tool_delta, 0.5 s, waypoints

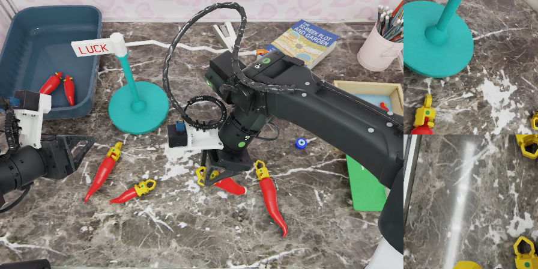R 11 581 215, -45 81 -37, -18 32 93, 26. L -230 544 266, 51 55 66, 84 -46 -27, 44. Camera 716, 0 89 46, 100 0 0

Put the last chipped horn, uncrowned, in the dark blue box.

R536516446495538496474 L498570525481526509501
